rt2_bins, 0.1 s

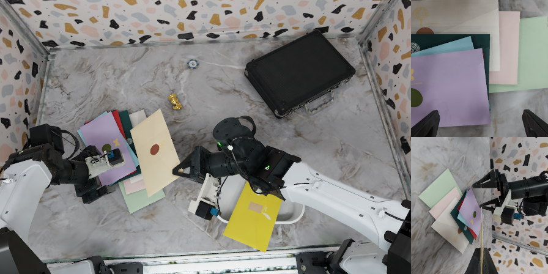R 230 92 181, 2 88 -48, 7 48 88, 1. L 263 298 64, 14 -40 -91, -95 -32 -1, 85. Camera 51 38 828, 38 -2 -93, -5 -100 0

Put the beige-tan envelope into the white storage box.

0 117 113 131 125 130 122 255 128 129 128 128 128 129 1
